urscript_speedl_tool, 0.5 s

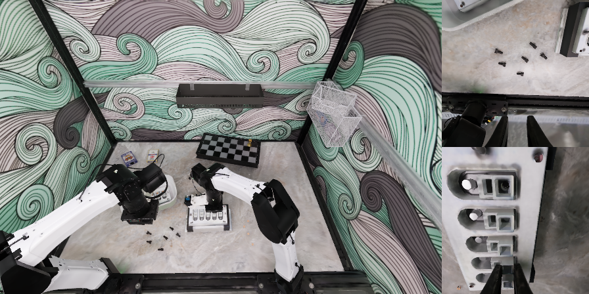R -21 776 382, 0 100 -1, -3 1 100, 13. L -243 654 278, -1 100 0, 100 1 4, 20. Camera 854, 1 72 69, 100 -1 0

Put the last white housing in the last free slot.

speedl(in_tool([-0.003, 0.000, -0.001, 0.00, 0.02, 0.00]), a=5) # right
rq_move(175) # right
speedl(in_tool([-0.017, 0.018, 0.036, -0.16, 0.16, 0.51]), a=5) # left
rq_move(199) # left
